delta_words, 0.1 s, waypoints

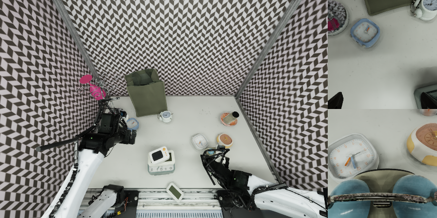R 281 742 245, 7 58 81, 99 3 -11, 83. L -203 585 306, 8 83 55, 99 0 -14, 93. Camera 794, -1 78 63, 100 1 0

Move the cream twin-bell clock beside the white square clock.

R right 6 down 5 near 3 cw 1 tipright 1 close 14 L right 0 tipaway 0
